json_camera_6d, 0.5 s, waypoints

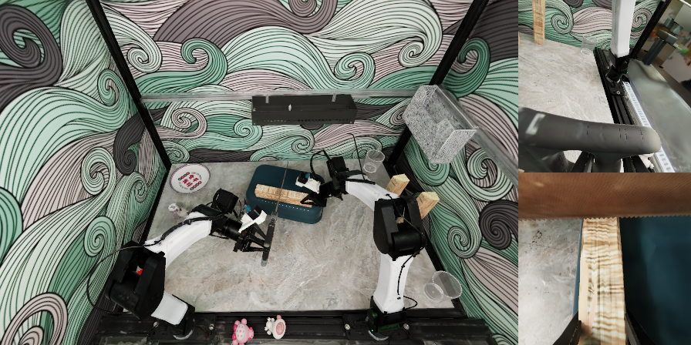R 182 104 964, -66 34 67, 26 -73 63, 35. L 22 225 740, 91 41 -4, -23 43 -87, 27. Camera 897, -3 -67 -74
{"right": {"position": [0.182, 0.104, 0.964], "rotation": [-0.704, -0.593, -0.390, 0.265, -0.729, 0.632], "gripper": 0.035}, "left": {"position": [0.022, 0.225, 0.740], "rotation": [0.338, -0.805, -0.487, -0.233, 0.430, -0.872], "gripper": 0.027}}

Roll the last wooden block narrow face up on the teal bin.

{"right": {"position": [0.182, 0.104, 0.964], "rotation": [-0.701, -0.604, -0.380, 0.277, -0.721, 0.635], "gripper": 0.000}, "left": {"position": [0.003, 0.269, 0.671], "rotation": [0.340, -0.780, -0.526, -0.234, 0.471, -0.850], "gripper": 0.000}}
